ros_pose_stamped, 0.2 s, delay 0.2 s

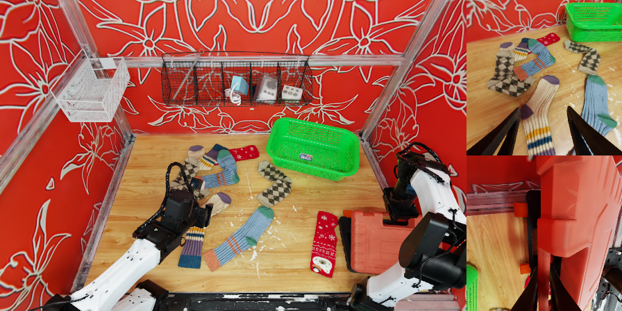R 247 -451 128, -5 -18 -98, -100 8 4, 14. L 288 180 137, 76 -27 -59, -34 -94 0, 70. Camera -133 65 875, 65 1 -76, 0 -100 -1
right_pose: {position: {x: 0.2469, y: -0.4507, z: 0.1282}, orientation: {x: 0.678, y: -0.729, z: 0.047, w: 0.081}}
right_gripper: {position: 0.0141}
left_pose: {position: {x: 0.2877, y: 0.1795, z: 0.1368}, orientation: {x: 0.879, y: -0.152, z: 0.445, w: 0.077}}
left_gripper: {position: 0.0703}

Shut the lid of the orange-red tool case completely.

right_pose: {position: {x: 0.2735, y: -0.4544, z: 0.0795}, orientation: {x: 0.675, y: -0.734, z: 0.048, w: 0.065}}
right_gripper: {position: 0.0105}
left_pose: {position: {x: 0.2877, y: 0.1795, z: 0.1368}, orientation: {x: 0.879, y: -0.153, z: 0.444, w: 0.077}}
left_gripper: {position: 0.0705}
